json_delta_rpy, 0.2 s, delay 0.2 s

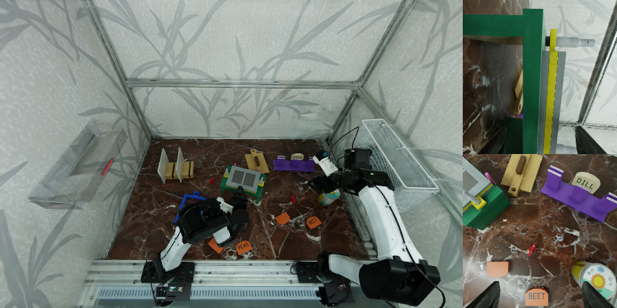R 291 -294 233, 51 25 -82, 44 -90 1, 76. L 313 15 85, 99 -9 -9, 10 2 100, 64. Camera -115 62 886, 64 -1 -77, 0 -100 1

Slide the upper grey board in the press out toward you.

{"right": {"position": {"x": 0.8, "y": -0.2, "z": 1.8}, "rotation": {"roll": 0.1, "pitch": -0.3, "yaw": 0.0}, "grip": 0.81}, "left": {"position": {"x": 6.7, "y": -1.8, "z": -1.9}, "rotation": {"roll": 0.1, "pitch": 0.2, "yaw": 0.0}}}
